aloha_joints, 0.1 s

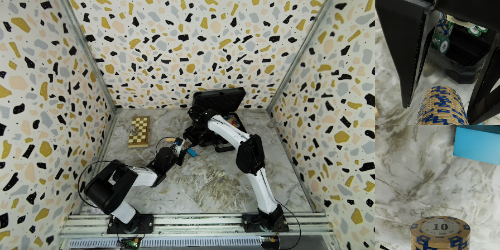R joints 37 134 124 -67 -25 81, 371 50 123, -6 46 -89, -68 -67 -30, 46. L joints -34 90 26 45 -1 0, 339 75 122, 79 -52 -32, -56 -83 -1, 39. Camera -136 69 877, 65 -2 -76, -1 -100 2
[-0.591, 1.578, 0.451, 0.786, -0.013, -0.001, 0.40, 0.643, 2.331, 2.164, -1.163, -0.437, 1.421, 0.47]

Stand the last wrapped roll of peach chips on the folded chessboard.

[-0.590, 1.574, 0.449, 0.819, -0.011, -0.006, 0.29, 0.643, 2.331, 2.164, -1.162, -0.437, 1.421, 0.64]
